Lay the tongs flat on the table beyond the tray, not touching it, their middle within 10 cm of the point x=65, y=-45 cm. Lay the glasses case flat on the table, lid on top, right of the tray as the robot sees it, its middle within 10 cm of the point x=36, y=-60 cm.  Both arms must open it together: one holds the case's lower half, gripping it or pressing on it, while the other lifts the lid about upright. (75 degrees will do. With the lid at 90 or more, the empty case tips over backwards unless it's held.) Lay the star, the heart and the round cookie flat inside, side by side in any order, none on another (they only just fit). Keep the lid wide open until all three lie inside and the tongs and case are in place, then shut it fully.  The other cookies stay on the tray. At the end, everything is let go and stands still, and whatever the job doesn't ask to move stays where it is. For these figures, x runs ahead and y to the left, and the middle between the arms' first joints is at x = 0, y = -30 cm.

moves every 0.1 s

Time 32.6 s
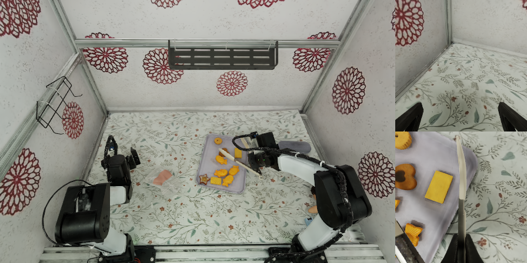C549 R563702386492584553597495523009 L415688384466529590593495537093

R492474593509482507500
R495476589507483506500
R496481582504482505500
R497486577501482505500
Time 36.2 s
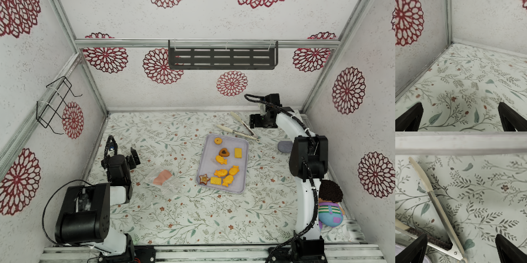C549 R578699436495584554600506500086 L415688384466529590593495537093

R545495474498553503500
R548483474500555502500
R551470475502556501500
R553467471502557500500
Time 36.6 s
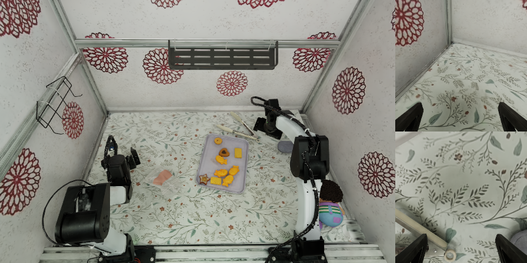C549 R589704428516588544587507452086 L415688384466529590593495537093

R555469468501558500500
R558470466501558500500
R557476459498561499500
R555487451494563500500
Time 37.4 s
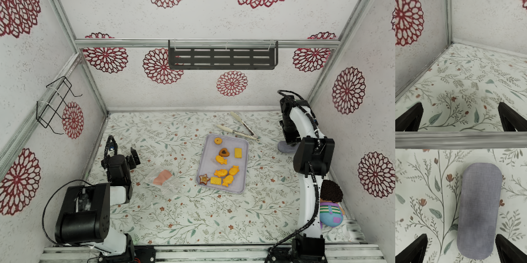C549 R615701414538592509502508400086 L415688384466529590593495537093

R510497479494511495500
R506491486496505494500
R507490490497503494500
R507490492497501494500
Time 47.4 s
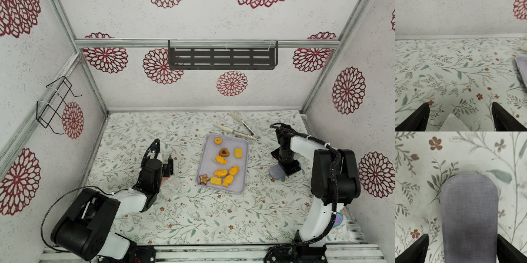C549 R601711381526596513538503407082 L463689380504535594600502495077

R504506490484499517500 L578498495495516503500
R504505490484499518500 L578503494494516504500
R503505490484499518500 L578506493493517505500
R502504488484499518500 L579507493493517505500
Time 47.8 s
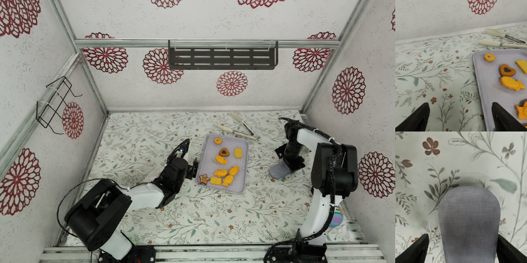C549 R604711383512599503538498407082 L491688378524539589596504473077

R499504486487499514500 L579506493493518504500
R496503485490499510500 L581506492493519504500
R494503484493499507500 L583509489492521505500
R496503487494500505500 L584511487491523506500
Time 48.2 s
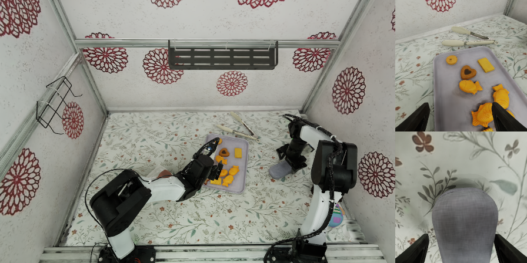C549 R604711382505600497539495408082 L519688377540544580588504453077

R497503490496501504500 L585513486491523507500
R497503490496501504500 L584514486492524507500
R498502492497501503500 L581518485492523507500
R500502493497501502500 L576522485492523507500
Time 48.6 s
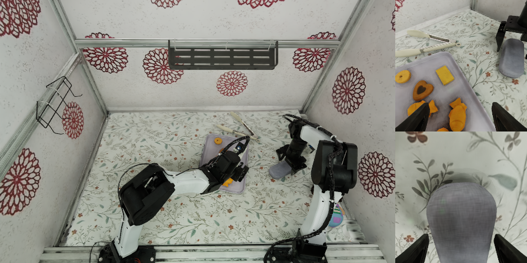C549 R604711381503600495539494408082 L544690375554549568577504436077

R501502495 L572526485492522507500
R500502497 L570528485493522508500
R500502498 L570528485494522506500
L571528485495522505500
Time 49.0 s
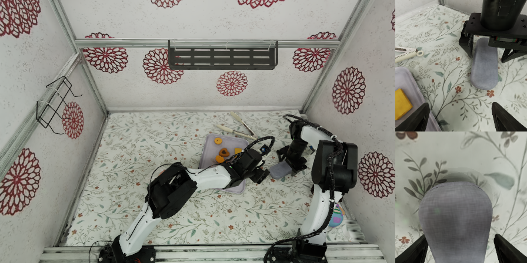C549 R604712380501600493539493408082 L571696373566555551560502420077

L554534487495519505500
L537541489495516505500
L516535490496511506500
L507524492497507505500
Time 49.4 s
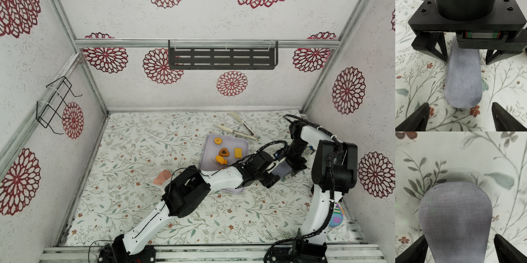C549 R604712380501600493539493408082 L583706371571559539548500412077

L503510494498504503500
L504501498
L504500499
L503502498
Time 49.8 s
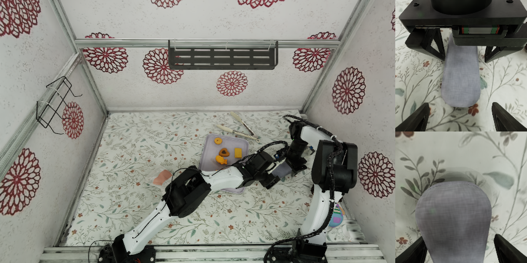C549 R604712379501600492539492408082 L583706370571559538547500412077

L502505498
L500507499
L499506499
L499503500
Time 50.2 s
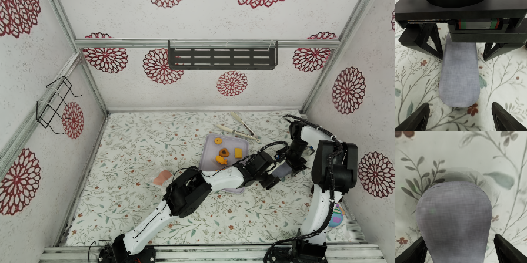C549 R604712379501600492539492408082 L583707370571561536546500411077

hold
hold
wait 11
L505504503501498499500
L509509506501495499500
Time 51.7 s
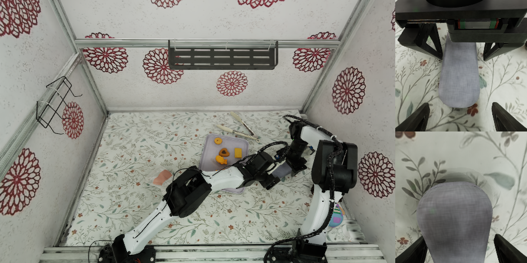C549 R604712379502600493539493408082 L584707370571560537546500411077

L508514507501495499500
L504519504500496500500
L500521501499497501500
L500518500
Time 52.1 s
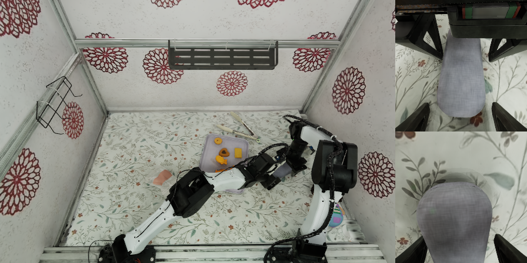C549 R604712379502600493539492408082 L585711371570560538547501412077

L500513500
L500509500
L500508500
L499509499
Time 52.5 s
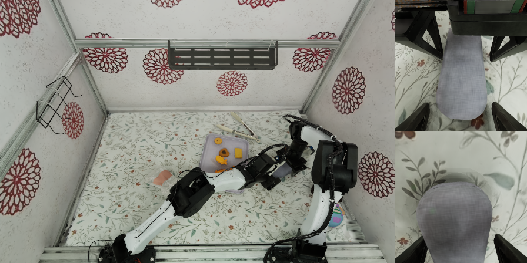C549 R604712379502600493539492408082 L586712372571559539548501412077

L499509499
L499509499
L498509499
L498509499
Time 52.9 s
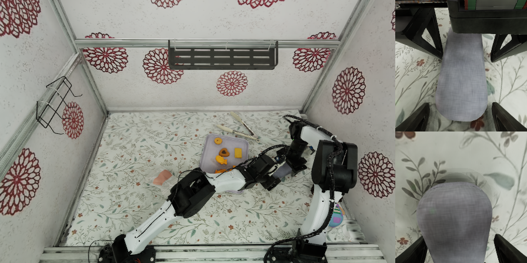C549 R604712379502600493539492408082 L586712372570559539549500413077

L498506499
L498504499
L499503499
hold
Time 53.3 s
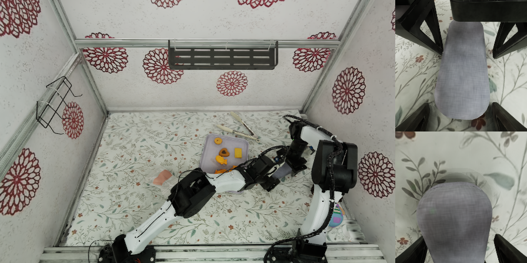C549 R604712379502600493539492408082 L585714372570560540549500413077

hold
hold
L500501500500500500492
L500503500500500500492
R501500504500498500500 L500504500500500500489
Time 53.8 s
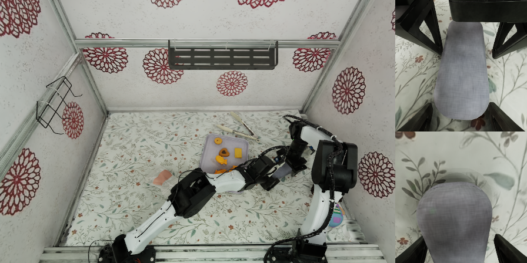C549 R604712379502600493539492408082 L585714371570560540549500413068

R502500507500496500500 L500504500500500500493
R502501510500495500500 L499505500
R502501510500496500500 L499504499
R501504507499497500500 L499505499500500501476
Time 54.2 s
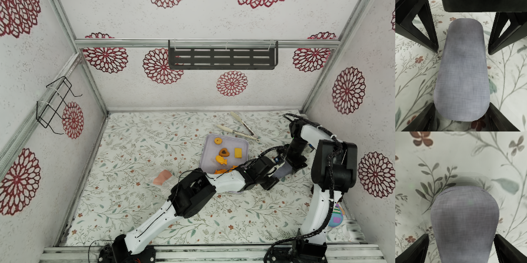C549 R604712382502600494542494409082 L586714372570559540549500413058

R499505505 L499505499499500501476
R498505506 L499505499499500501486
R498504508 L498505499499500501486
R498504506 L498505499499501501486
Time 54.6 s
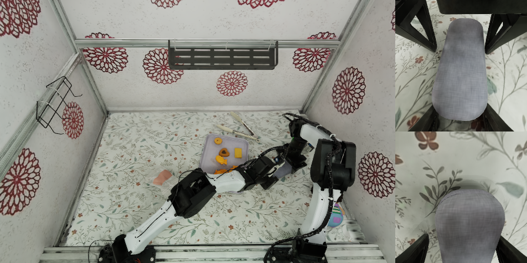C549 R604712383502600494542494409082 L586714372570559540549500413054

R498503503 L499505499
R498503501 L499505499
R498503501 L498505499
R498503501 L498505500
R498503501 L498505500
R498503502 L498505500
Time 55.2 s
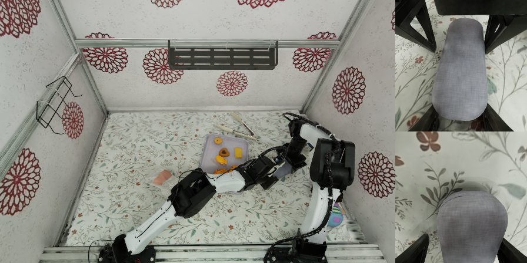C549 R604713384502600493542493409082 L586714372570559540549500413054

R498502501 L499505499
L499504499
L499504498
L499504498
L499504498
L499504499
L499504499
L499504499
L499504498
L499504498
L499504498
L499504499
R498500503 L501504495
R497501506500502500500 L502504491499502501490
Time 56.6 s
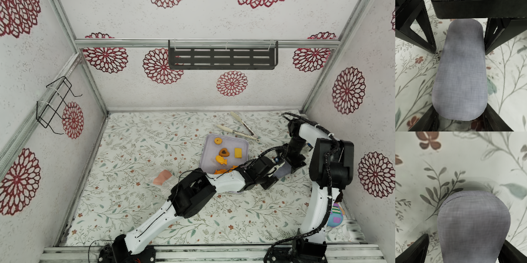C549 R604713383502600492542492410082 L586714372570559540549500413054

R497500506 L503504490
R497499507 L504504488499503501490
R497497507503501501500 L504503488499503501490
R497495508503501501500 L504504488499503501490
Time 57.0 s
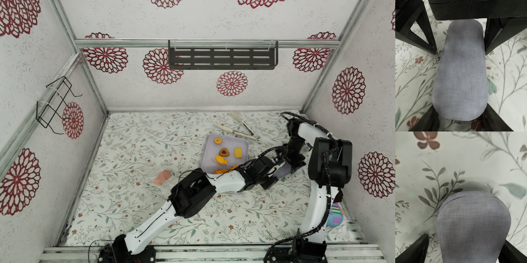C549 R604713383503599490542489410082 L586714372570559540549500413054

R497492508503501501500 L504504488499503501490
R497490508503501501500 L504504488499503501490
R497489509504501501500 L504504488499503501490
R497488509504501501500 L503504488499503501490
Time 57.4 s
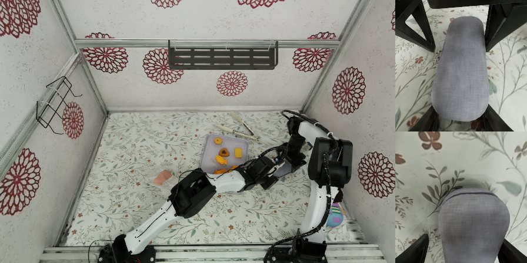C549 R604711384503599489542489410082 L586714372570559540549500413054

R496486511505501501500 L503504488499503501490
R496483512506501501500 L503504489
R495481513509501503500 L503504489499503501490
R494480514511501504500 L503503489499503501490
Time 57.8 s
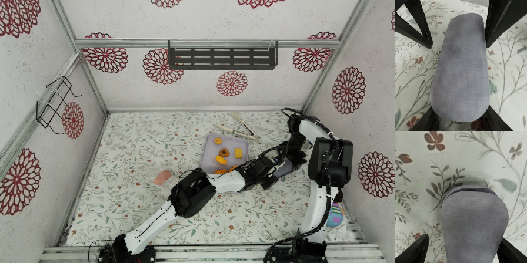C549 R604709384503599489542489410082 L586714372570558540549500413054

R494482514511501504500 L503503489
R493479515513501505500 L502504490
R493477516515501506500 L502504492499502501490
R492476517517501507500 L501504493
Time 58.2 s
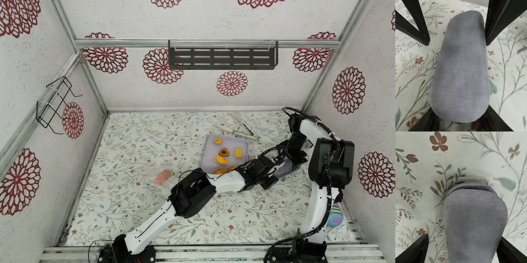C549 R604707385502600492542492410083 L586714372571558540549500413053

R492478518517501508500 L501504494
R492481519517501508500 L500503495499501501490
R492483520516501508500 L499504497
R493486518514501506500 L499504497
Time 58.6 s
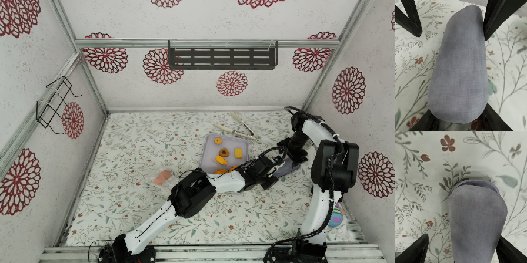C549 R603704386500600498542498409083 L586714372571558540549500413053

R493487518513501506500 L499504497
R493488517512500506500 L499504496
R493488517512500505500 L499503497
R494488517512501505500 L499503497
R494488517512501505500 L499504497
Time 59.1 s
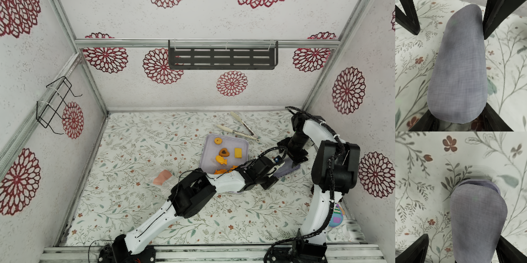C549 R603703386499600501542501409083 L586714372571558540549500413053

R494489517511500505500 L499503497
R495493515508500504500 L499504497
R498499510505500502500 L499504497
R503503500 L499503497
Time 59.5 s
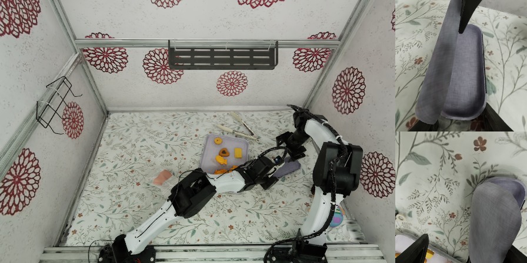C549 R600700393492599513542516410083 L586714372571558540549500413053

R506504493496501497500 L499503497
R506504489494501497500 L499504498
R505503489494501497500 L498503498
R505503490495501497500 L498503498
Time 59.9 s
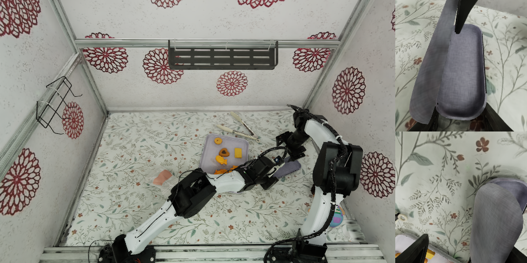C549 R600700392492599513542515410083 L586714371571558540548501412053

R505503492496501497500 L498503498
R504502495497501498500 L498503498
R502502497 L498503498
R501502498 L498503498
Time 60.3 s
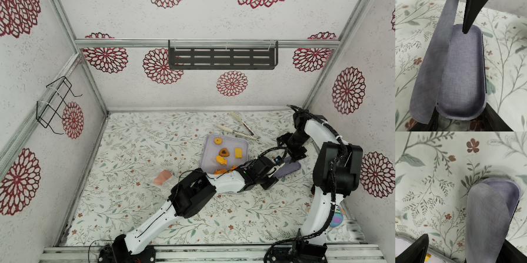C549 R601701391494599510541512410083 L586714371571558540548501412053

L498503498
L498504498
L498503498
R499499505501501501500 L498503498
R499497508502501501500 L498504498
R498496511 L498504498
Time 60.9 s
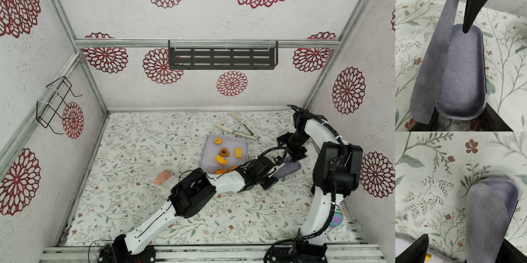C549 R601700391494599510541512409083 L586714371571558540548501412053

R497496512 L498503498
R496498511 L498503498
R495500509 L498503498
R493500508 L498503498
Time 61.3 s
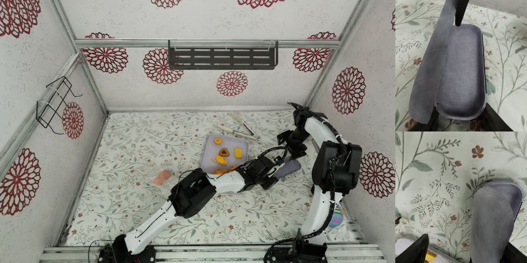C549 R601699393495599512539513409083 L586714371571558540548501412053

R493500509 L498503498
R493500508 L498503498
R494500507 L498504498
R494501505 L498503498
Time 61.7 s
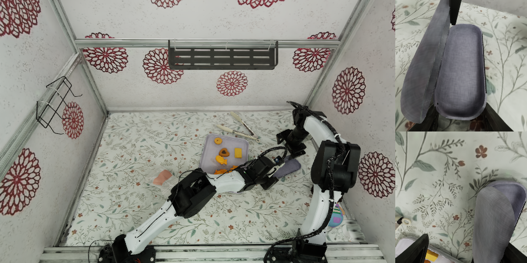C549 R601699394495599511539513409083 L586714371571558540548501412053

R495501505 L498503498
R495501505 L498503498
R495501505 L498504498
R495501504 L498504498
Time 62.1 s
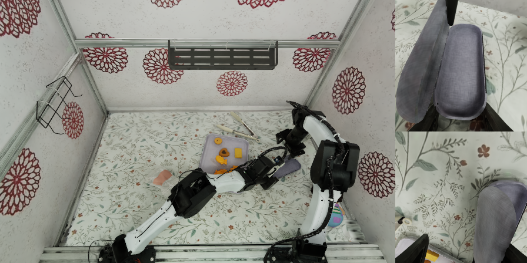C549 R600699395495599511540513409083 L586714371571558540548501412053

R497500502 L498503498
R498500502 L498503498
R499499502 L498503498
L498503498
